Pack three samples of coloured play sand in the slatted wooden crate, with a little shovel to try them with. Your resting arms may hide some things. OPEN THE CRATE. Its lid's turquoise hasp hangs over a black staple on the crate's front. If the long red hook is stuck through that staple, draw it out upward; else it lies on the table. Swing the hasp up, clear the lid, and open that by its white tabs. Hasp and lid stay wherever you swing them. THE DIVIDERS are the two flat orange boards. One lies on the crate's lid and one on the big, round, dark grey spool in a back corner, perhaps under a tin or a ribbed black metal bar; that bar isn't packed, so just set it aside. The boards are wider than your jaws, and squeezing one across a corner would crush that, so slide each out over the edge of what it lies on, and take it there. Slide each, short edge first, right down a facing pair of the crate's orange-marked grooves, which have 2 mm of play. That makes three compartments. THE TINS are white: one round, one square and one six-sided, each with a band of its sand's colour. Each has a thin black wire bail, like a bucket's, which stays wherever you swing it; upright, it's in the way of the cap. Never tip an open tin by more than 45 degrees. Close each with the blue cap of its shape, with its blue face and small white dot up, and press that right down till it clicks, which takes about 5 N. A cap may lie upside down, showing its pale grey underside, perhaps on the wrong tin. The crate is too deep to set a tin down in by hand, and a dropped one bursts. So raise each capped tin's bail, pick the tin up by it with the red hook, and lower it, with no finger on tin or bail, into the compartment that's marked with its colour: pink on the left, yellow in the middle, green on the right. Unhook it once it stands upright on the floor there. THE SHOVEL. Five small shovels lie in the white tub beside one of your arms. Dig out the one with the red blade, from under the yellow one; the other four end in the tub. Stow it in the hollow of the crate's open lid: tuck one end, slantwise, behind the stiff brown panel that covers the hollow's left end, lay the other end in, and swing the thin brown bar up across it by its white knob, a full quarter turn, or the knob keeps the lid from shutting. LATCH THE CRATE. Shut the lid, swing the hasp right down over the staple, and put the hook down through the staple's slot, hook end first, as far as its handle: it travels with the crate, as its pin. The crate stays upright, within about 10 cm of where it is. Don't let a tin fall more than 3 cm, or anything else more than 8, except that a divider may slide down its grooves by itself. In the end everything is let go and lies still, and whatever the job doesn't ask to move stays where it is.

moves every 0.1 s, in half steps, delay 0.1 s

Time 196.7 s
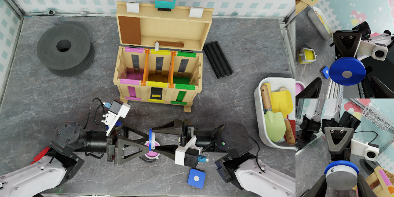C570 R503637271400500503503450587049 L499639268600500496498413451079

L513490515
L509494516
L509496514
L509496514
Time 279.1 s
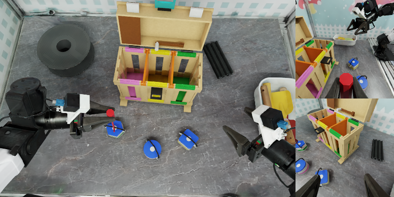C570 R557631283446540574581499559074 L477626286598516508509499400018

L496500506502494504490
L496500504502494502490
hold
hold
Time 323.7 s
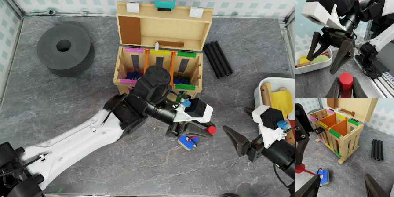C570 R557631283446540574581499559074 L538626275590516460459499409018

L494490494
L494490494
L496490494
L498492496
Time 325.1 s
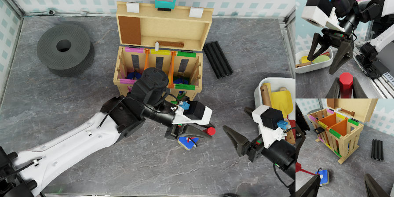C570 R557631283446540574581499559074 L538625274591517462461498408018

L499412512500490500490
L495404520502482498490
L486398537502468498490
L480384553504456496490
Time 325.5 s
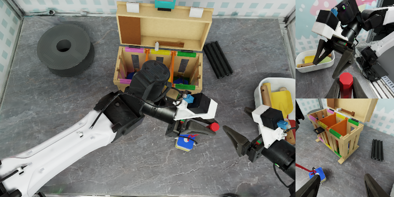C570 R557631283446540574581499559074 L537616276593519468468496405018

L475376561506448494490
L471374565506442492490
L469376569506440494490
L467380572504438494490
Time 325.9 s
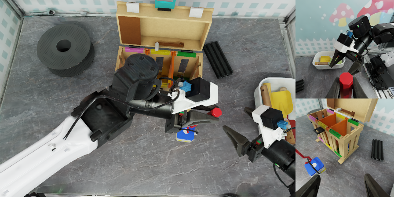C570 R557631283446540574581499559074 L534601282598519492492498400018

L467382572506438494490
L465382568506438494490
L463380566506438494490
L459376564508438494490
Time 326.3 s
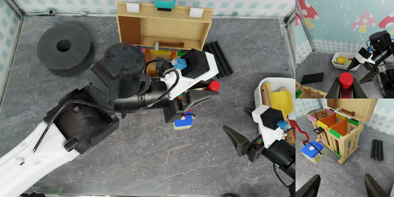C570 R557631283446540574581499559074 L529587293595520524525500403018

L459376558508440492490
L456380556510440490490
L455392558510438490490
L455408560508438490490
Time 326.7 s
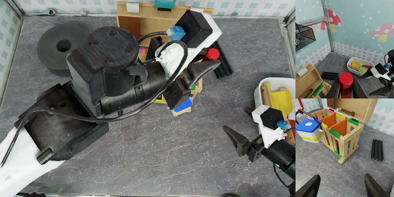C570 R557631283446540574581499559074 L525573298587517546547502412018

L457428564508438490490
L461446568506438492490
L465468570506436492490
L465480568506436492490
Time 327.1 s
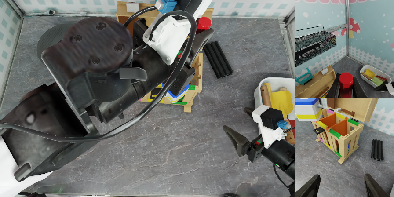C570 R557631283446540574581499559074 L519565305571513569569503428018

L463486566506436490490
L459480564507438488490
L457476562509436486490
L457470560511436483490
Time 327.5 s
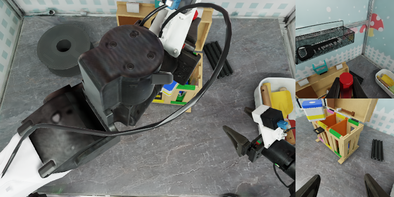C570 R557631283446540574581499559074 L515570312549516586586506450018

L456466556513438483490
L456468556513438483490
L456472554513438485490
L458476552511438485490
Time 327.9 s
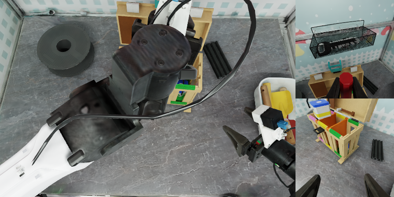C570 R557631283446540574581499559074 L510571320523513596597506476018

L462480548511440485490
L464482546511444483490
L469484531509460488490
L479494521507474488490
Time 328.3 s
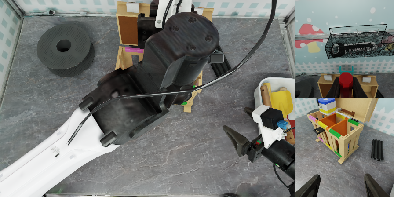C570 R557631283446540574581499559074 L508571326500509600600504500018

L485500513508484490490
L491500512508490490490
L495508512506492494490
L492506508506494494490
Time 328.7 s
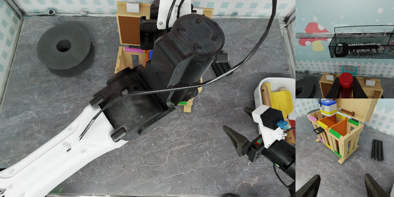C570 R557631283446540574581499559074 L507574327496509600600503503018

L490500506506494492490
L488498505506494494490
L484490503506494492490
L484482503508494492490
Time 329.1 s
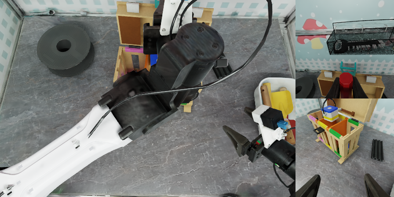C570 R557631283446540574581499559074 L509579327496510599600505504018

L482474501508494492490
L480468501508494490490
L480466501508494490490
L480466499508494490490
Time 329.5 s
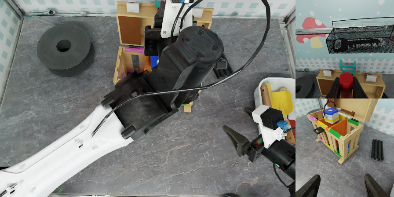C570 R557631283446540574581499559074 L509580328496510599600505504018

L480466499508494492490
L482468499508494492490
L486472497506496494490
L490478498504498494490
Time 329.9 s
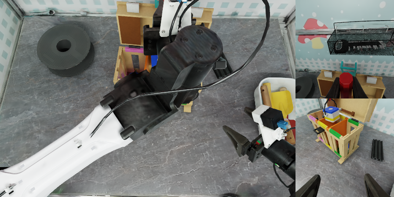C570 R557631283446540574581499559074 L508578327494508600600502506018

L494486498
L498492500
L500496502
hold
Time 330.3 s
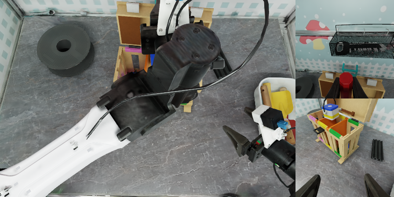C570 R557631283446540574581499559074 L507576327494507600600500506018

hold
hold
L500506502
L502506502
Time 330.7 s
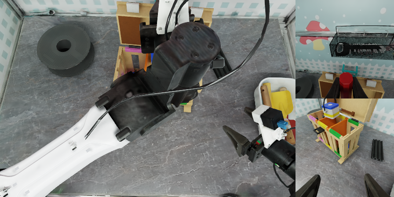C570 R557631283446540574581499559074 L507575327494507600600500506018

L502506502
L502506502
L502506500
L502506500
L502504500
L502504500
L502504500
L502504500
L502504500
L502504500
hold
L508502502500512500490
L514500501502522500490
L512500501502528500490
L508492500506528498490
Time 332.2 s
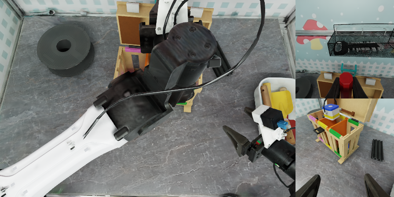C570 R557631283446540574581499559074 L507577328500508600600501500018

L504498498508518496490
L500510496508510494490
L502522496508504494490
L504528498508502494490
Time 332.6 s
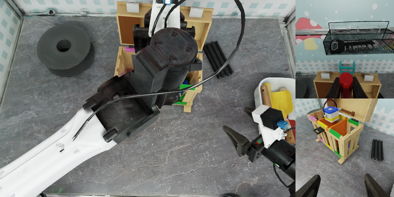C570 R557631283446540574581499559074 L507581327507508599600500493018

L504542500508502494490
L502550498510502492490
L502558498510502492490
L502560498510502492490
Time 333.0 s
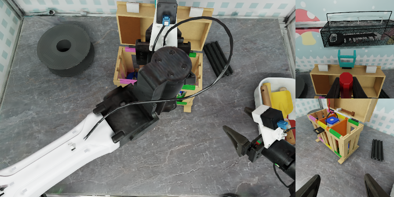C570 R557631283446540574581499559074 L507594327507509599600501493018

L502530498510502492490
L502530498510502492490
L502536500512502491490
L502534500510502494490
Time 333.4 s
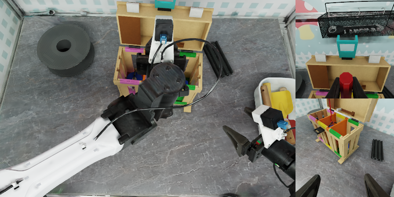C570 R557631283446540574581499559074 L507603327507508599600500493018

L504546500506500496490
L506546502506500496490
L506548504506500498490
L508556504
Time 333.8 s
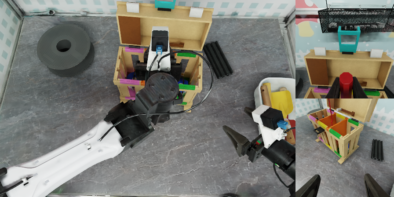C570 R557631283446540574581499559074 L506608326508506600600498493018

L510556506
L510556506
L508554506500500502490
L508548506
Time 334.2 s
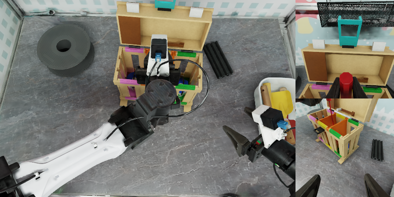C570 R557631283446540574581499559074 L506614327508506600600498493018

L508542504
L508542504500500504490
L508544504
L508548504
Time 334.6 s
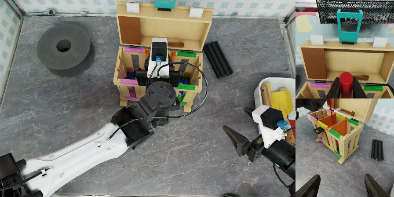C570 R557631283446540574581499559074 L506616327508506600600498493018

L506548504
L506542504
L506534504
L506528504
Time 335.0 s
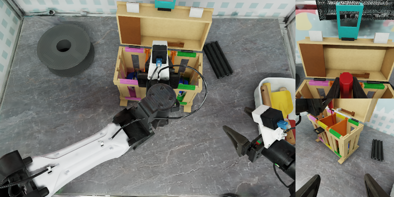C570 R557631283446540574581499559074 L507618327508506600600498493018

L506530504
L506530504
L506530504
L504528502
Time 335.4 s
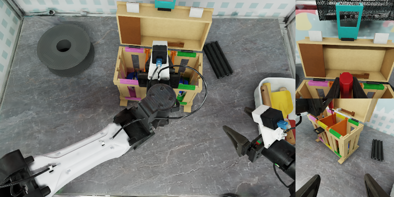C570 R557631283446540574581499559074 L507619327508504600600497492018

L502526500496500506490
L500522500496500506490
L500518500496500506490
L500516500496500506490
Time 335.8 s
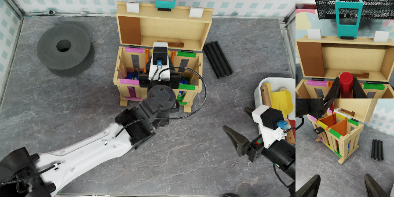C570 R557631283446540574581499559074 L507620327508505600600498492018

L500512500496500504490
L500508500
L500506500
L500506500
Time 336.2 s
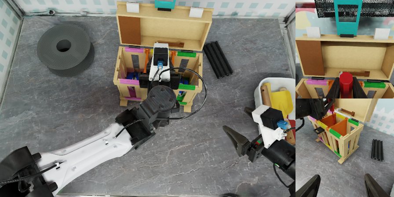C570 R557631283446540574581499559074 L507622328508506600600499492018

L500504500
hold
hold
hold
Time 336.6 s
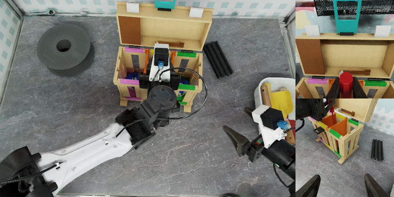C570 R557631283446540574581499559074 L507622327507507599600501492018

hold
L500496500
L500496500
L500496500
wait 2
L490496500
L480494501502502498490
L468496501
L460488502502500498490
